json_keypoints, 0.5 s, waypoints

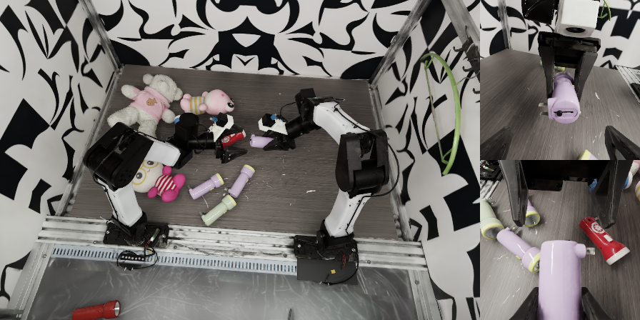R 310 -96 125, -13 75 -64, 99 16 -2, 36. L 303 -11 140, 18 -97 -14, -97 -20 12, 86. Camera -186 -24 918, 47 1 -88, 7 -100 2
{"right": {"points": [326.0, -185.9, 202.4, 282.7, -100.0, 125.5, 337.7, -91.1, 124.6]}, "left": {"points": [281.3, 105.9, 157.0, 251.3, -21.6, 147.0, 354.8, -0.4, 133.8]}}

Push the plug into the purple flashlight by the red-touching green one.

{"right": {"points": [326.0, -185.9, 202.4, 291.5, -98.6, 125.3, 328.9, -92.5, 124.8]}, "left": {"points": [283.5, 68.3, 156.0, 262.8, -58.0, 145.5, 351.2, -38.2, 132.2]}}
